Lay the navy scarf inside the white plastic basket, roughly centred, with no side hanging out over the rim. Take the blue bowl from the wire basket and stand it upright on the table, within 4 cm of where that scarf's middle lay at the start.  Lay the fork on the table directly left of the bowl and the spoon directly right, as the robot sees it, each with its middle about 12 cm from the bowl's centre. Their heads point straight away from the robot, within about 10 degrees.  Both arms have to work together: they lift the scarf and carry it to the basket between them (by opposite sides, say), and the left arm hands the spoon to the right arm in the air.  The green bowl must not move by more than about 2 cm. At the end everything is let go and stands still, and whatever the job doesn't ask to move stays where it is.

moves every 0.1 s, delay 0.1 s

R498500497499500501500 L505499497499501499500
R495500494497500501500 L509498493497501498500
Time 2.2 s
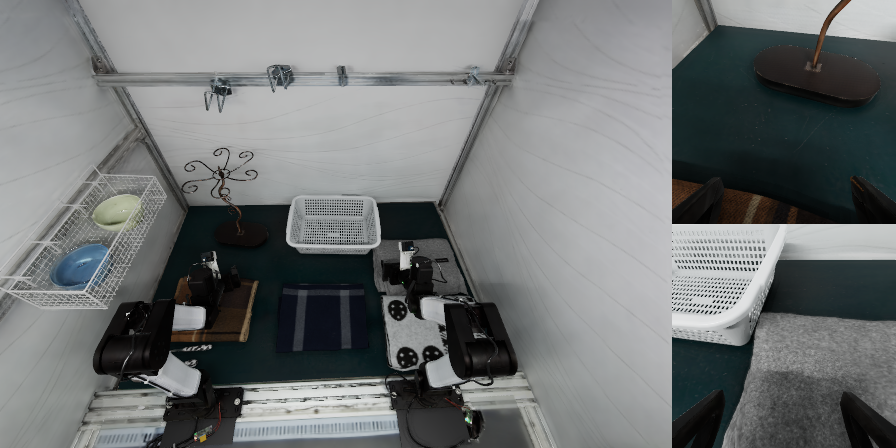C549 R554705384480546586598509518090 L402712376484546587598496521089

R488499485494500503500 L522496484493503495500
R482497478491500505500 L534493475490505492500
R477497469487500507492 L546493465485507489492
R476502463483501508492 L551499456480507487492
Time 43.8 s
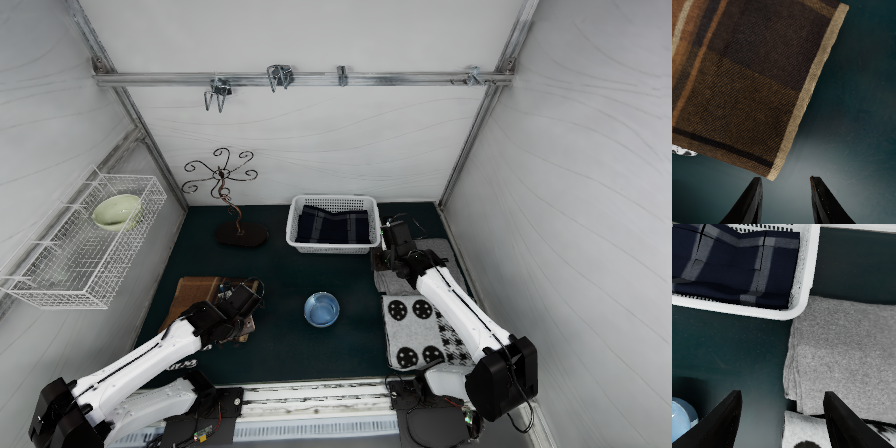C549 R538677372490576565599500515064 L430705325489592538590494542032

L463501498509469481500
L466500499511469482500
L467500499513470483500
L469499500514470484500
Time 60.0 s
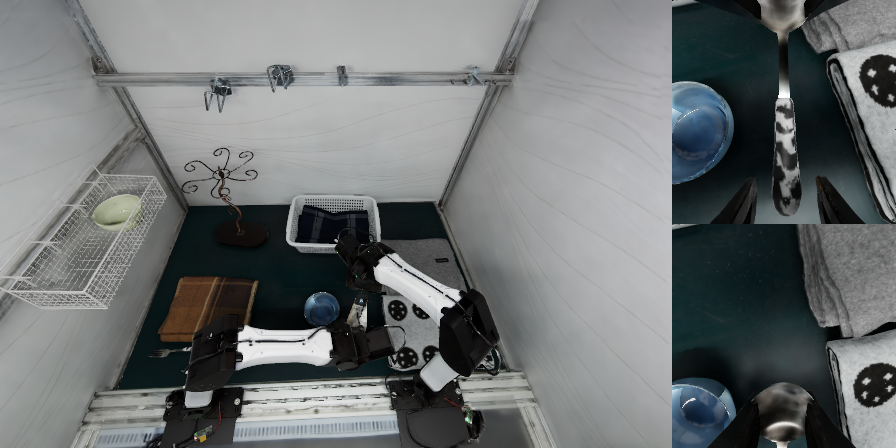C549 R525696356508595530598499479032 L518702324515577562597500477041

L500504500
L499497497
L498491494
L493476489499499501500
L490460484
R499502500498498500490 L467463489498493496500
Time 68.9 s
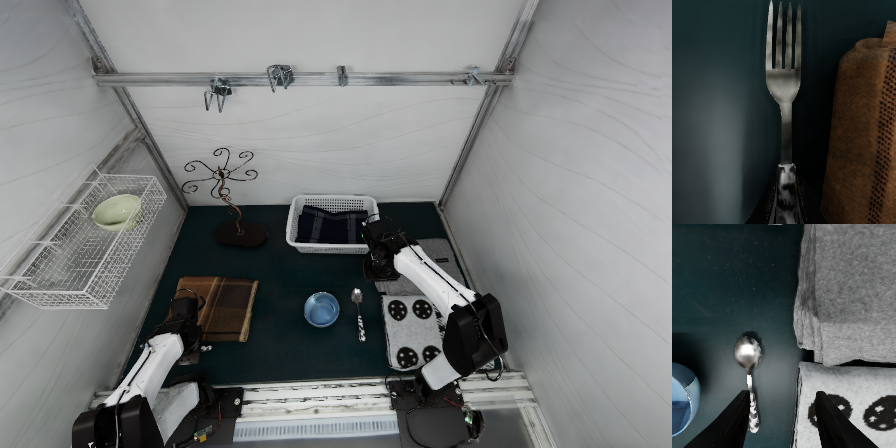C549 R535694362499597526600499506051 L392724312465593510486485598010

L499457505
L500462501
L501475496
L501482496
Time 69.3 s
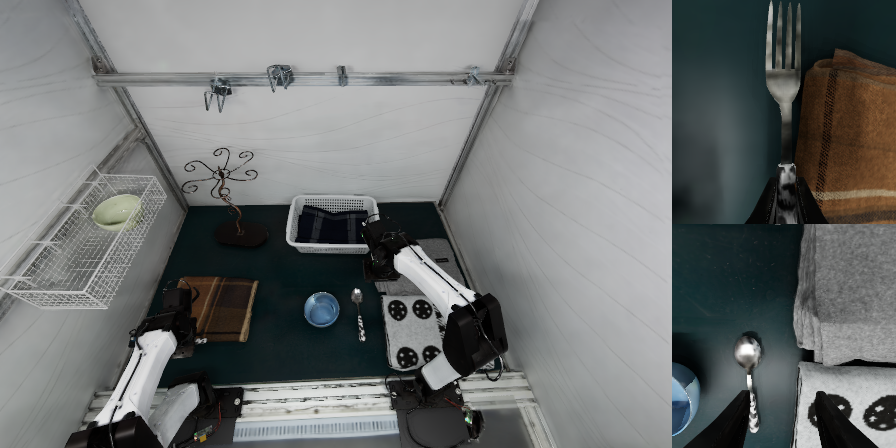C549 R535694362499597526600499506051 L391713314465593512486482597010

L501488498
L500490501
L500491503
L499491505
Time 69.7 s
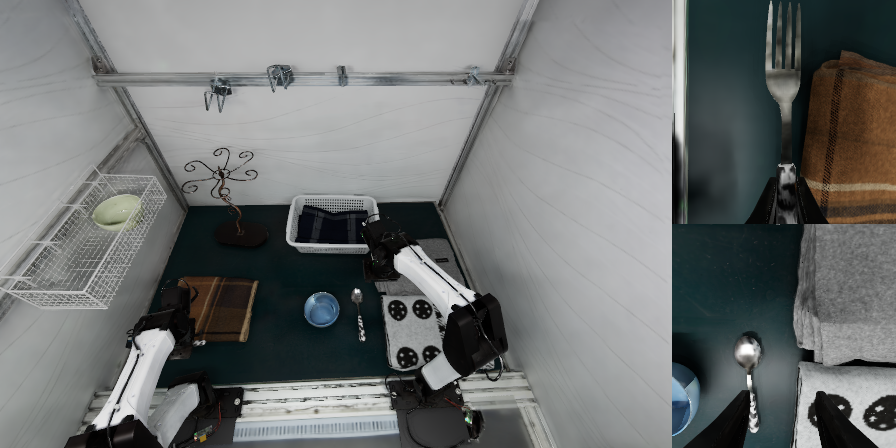C549 R535694362499597526600499506051 L392711312466594509486486598010

L499491506503500501491
L499491506503500501491
L499493506503500501491
L500496503
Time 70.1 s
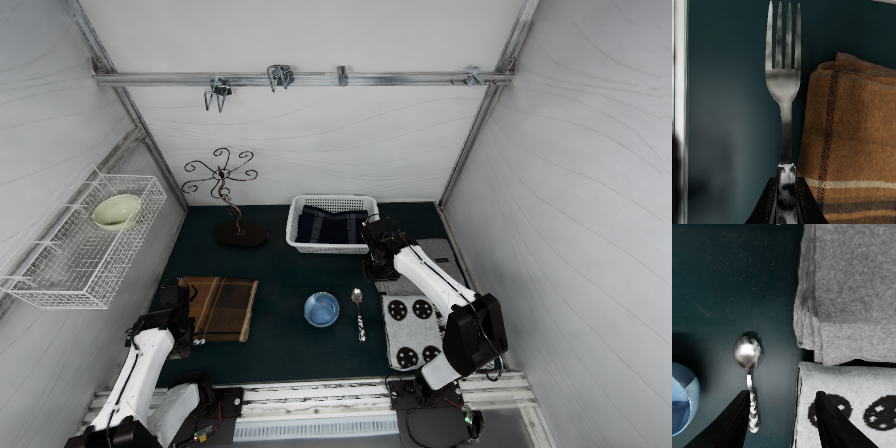C549 R535694362499597526600499506051 L392710313466593510486485598010

hold
hold
hold
hold
L502499502502503500491
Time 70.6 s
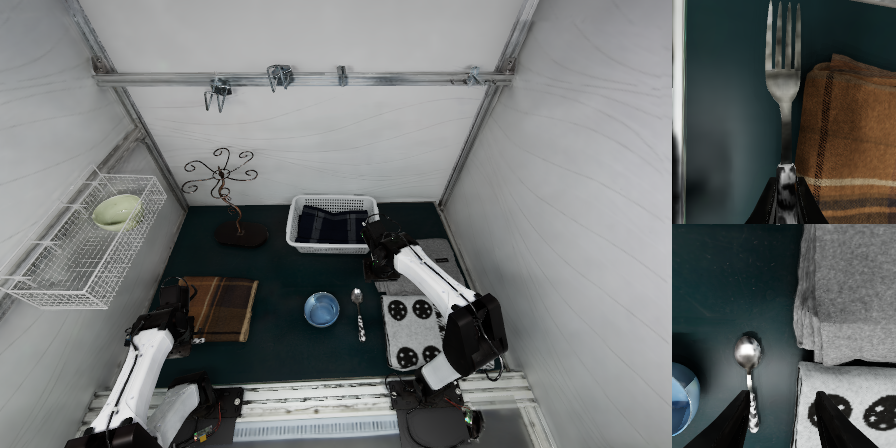C549 R535694362499597526600499506051 L392709313466593510486484598010

L503498504504505500491
L510497509510513499491
L516498513514521498491
L523500516517528497491
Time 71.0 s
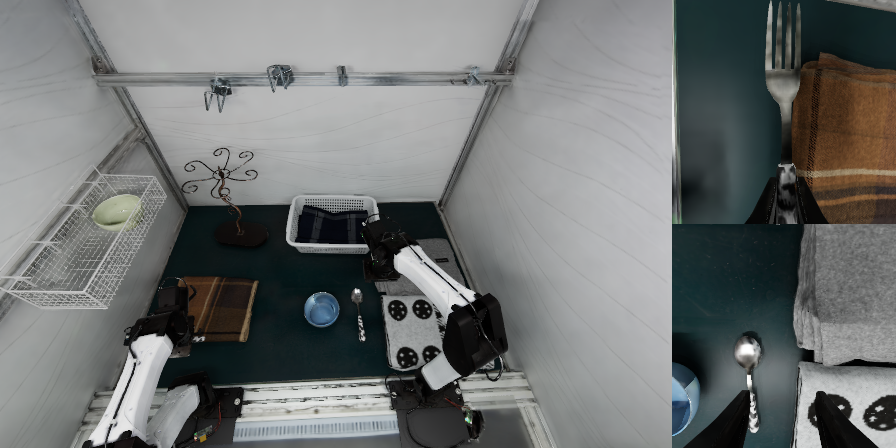C549 R535694362499597526600499506051 L393707314465592519491477597010

L527502518519532496491
L534502521516537496491
L540500523514540497491
L547501521506543499491
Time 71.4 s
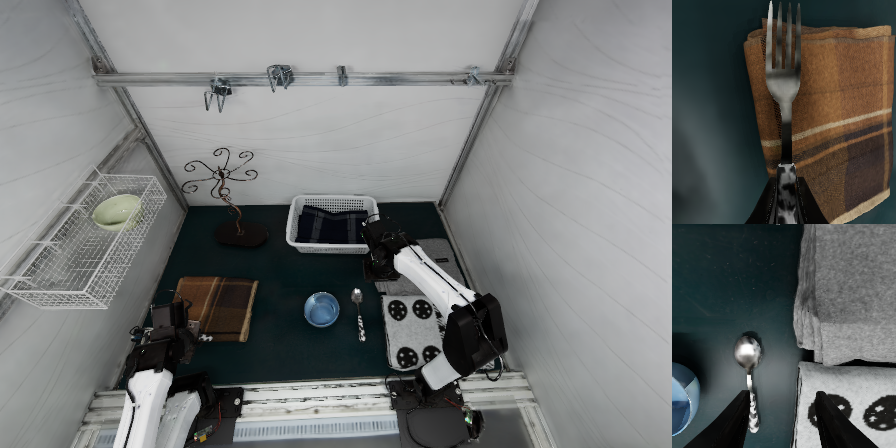C549 R535694362499597526600499506051 L400705318476586546518458589010

L552502519500544502491
L555502517496543504491
L554501516495540506491
L555495519497538507491
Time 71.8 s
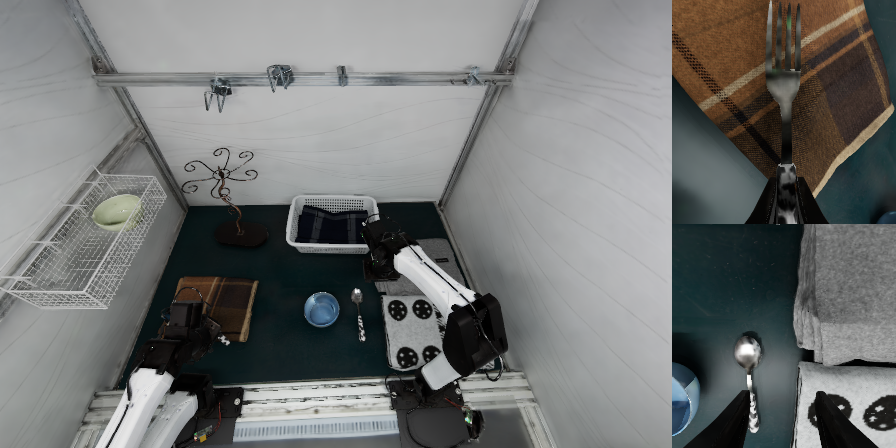C549 R535694362499597526600499506051 L416707321498588548557462573010

L557492521499537508491
L563492522501536509491
L568493523501535509491
L573495523503532508491
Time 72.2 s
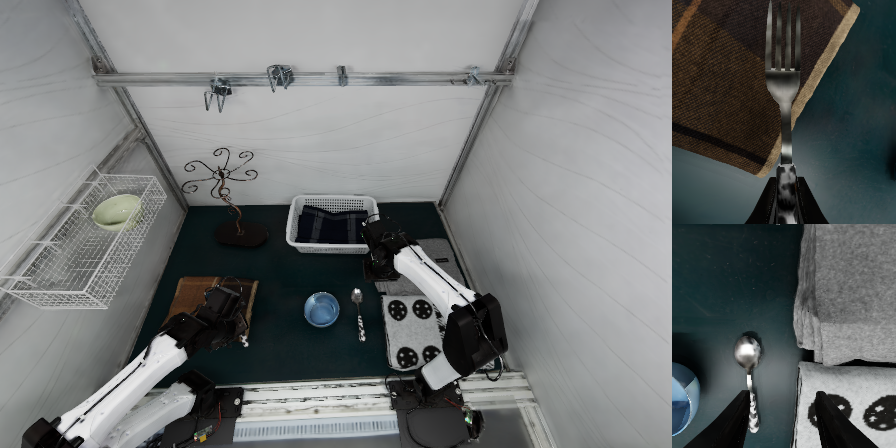C549 R535694362499597526600499506051 L435707325508592537586474545010

L575496524503530507491
L565507522504525504491
L553519519504520503491
L531533513504512501491
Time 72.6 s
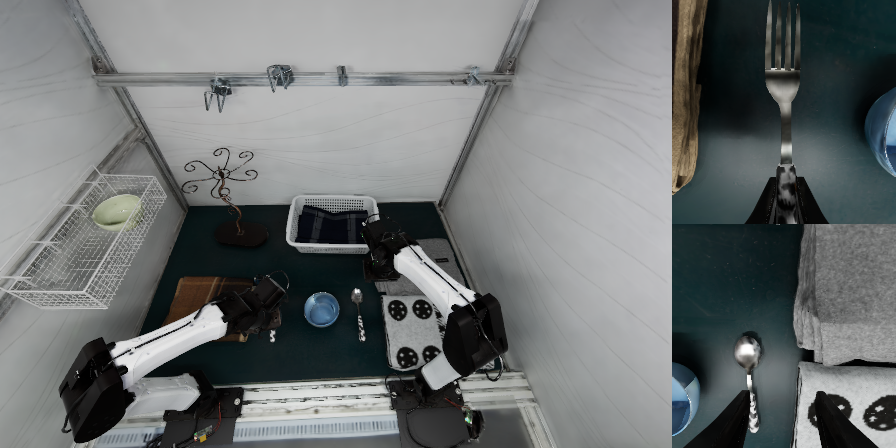C549 R535694362499597526600499506051 L457708330511594531597484516010

L518538510504507500491
L509535508505503498491
L505531506504502498491
L505522506504502498491
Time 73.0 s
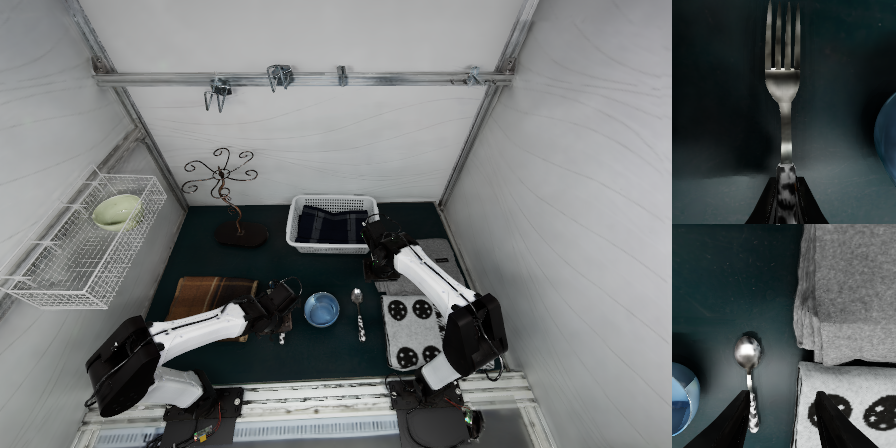C549 R535694362499597526600499506051 L461719331511595531599486510010

L505516506503502498491
L503511505503502498491
L501509502
L499508501
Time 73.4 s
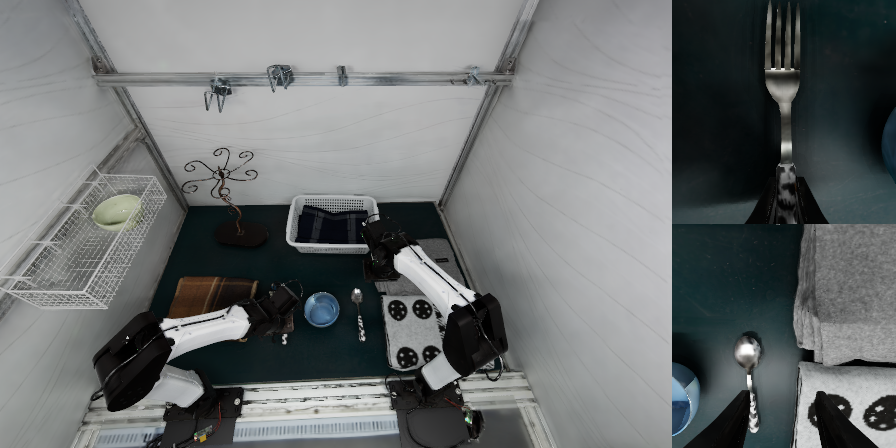C549 R535694362499597526600499506051 L463722333513594533598484509010

L499507501
L499507500
L498507500
L498506500
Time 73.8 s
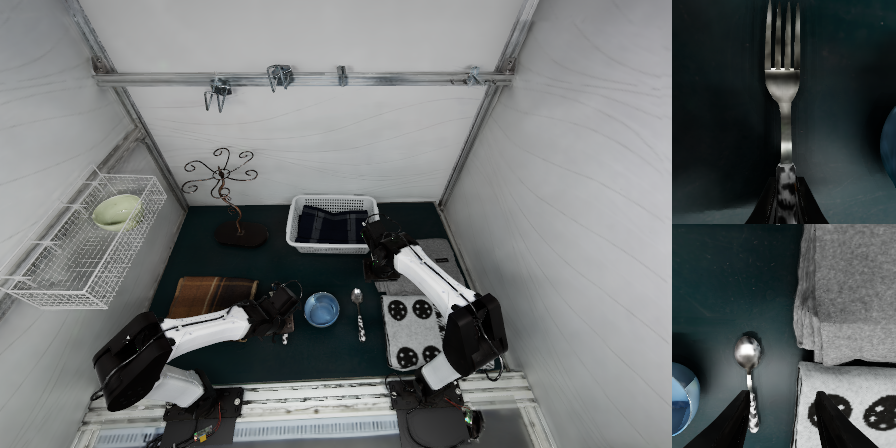C549 R535694362499597526600499506051 L463723333513593534598483508010

L499504500
hold
hold
hold
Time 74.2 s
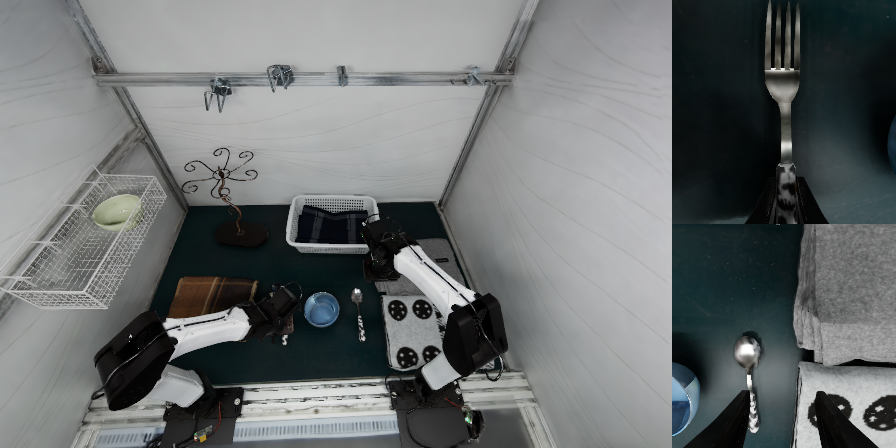C549 R535694362499597526600499506051 L463724333514593534598483507010

hold
L499501499499500501530
L499500499499500501530
L499500499499500501522
